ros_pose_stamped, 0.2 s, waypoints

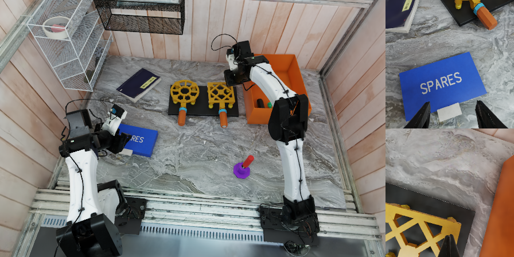R 561 -93 103, 49 19 -85, 35 -94 0, 0. L 221 305 153, 64 -30 -71, -43 -90 -1, 49. Camera -186 33 894, 52 3 -85, 7 -100 1
right_pose: {position: {x: 0.5607, y: -0.0934, z: 0.1029}, orientation: {x: -0.946, y: -0.173, z: -0.269, w: 0.050}}
right_gripper: {position: 0.0000}
left_pose: {position: {x: 0.2211, y: 0.3046, z: 0.1527}, orientation: {x: 0.900, y: -0.207, z: 0.374, w: 0.081}}
left_gripper: {position: 0.0487}

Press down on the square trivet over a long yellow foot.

right_pose: {position: {x: 0.5630, y: -0.0913, z: 0.0941}, orientation: {x: -0.943, y: -0.176, z: -0.277, w: 0.057}}
left_pose: {position: {x: 0.2208, y: 0.3051, z: 0.1521}, orientation: {x: 0.901, y: -0.207, z: 0.372, w: 0.086}}
left_gripper: {position: 0.0500}
